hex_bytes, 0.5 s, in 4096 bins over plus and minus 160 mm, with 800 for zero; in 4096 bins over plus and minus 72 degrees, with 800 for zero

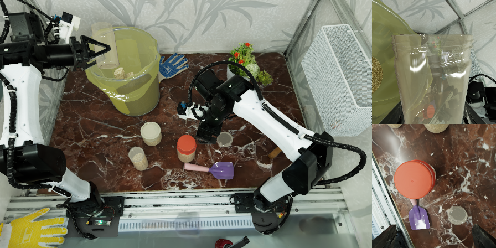R 70 700 345, -23 97 1, 27 5 96, 91. L -240 502 499, 81 37 46, 53 -80 -29, 64. Camera 887, 1 89 46, 100 -1 0

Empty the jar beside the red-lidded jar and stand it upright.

9DD65672A79C7DE9100485DE70D6A47F78A38FDC0F
